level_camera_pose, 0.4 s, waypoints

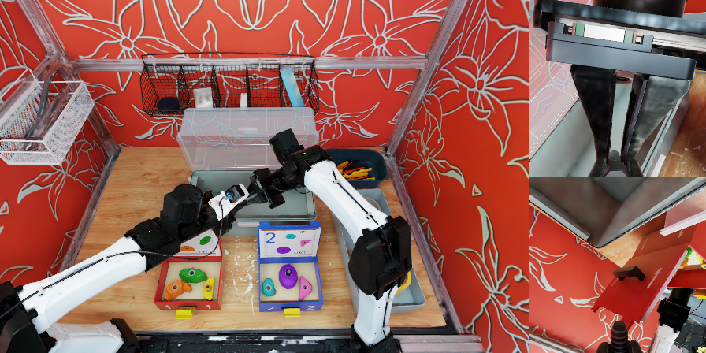R -56 640 456, -76 64 -4, 43 46 -77, 9. L -73 625 436, 66 38 65, 53 37 -76, 15. Camera 877, -1 76 64, 100 1 0
R486660364424564496543546423009 L482656359566538565553537424015

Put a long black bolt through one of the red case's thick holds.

R486660364424565496544546423026 L482656359566537565554537424000
